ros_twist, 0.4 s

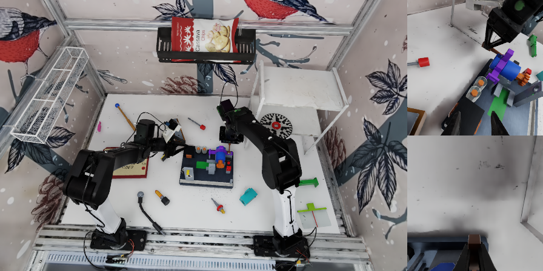R 421 -118 68, 19 -1 -98, -5 -100 0, 11. L 371 84 110, 30 -86 -42, -84 -45 31, 32. Camera -108 -19 932, 54 2 -84, 4 -100 0

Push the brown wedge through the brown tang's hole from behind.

right_twist: {linear: {x: -0.023, y: 0.005, z: -0.002}, angular: {x: 0.00, y: 0.00, z: 0.00}}
right_gripper: {position: 0.000}
left_twist: {linear: {x: 0.000, y: 0.000, z: 0.000}, angular: {x: 0.00, y: 0.00, z: 0.00}}
left_gripper: {position: 0.031}
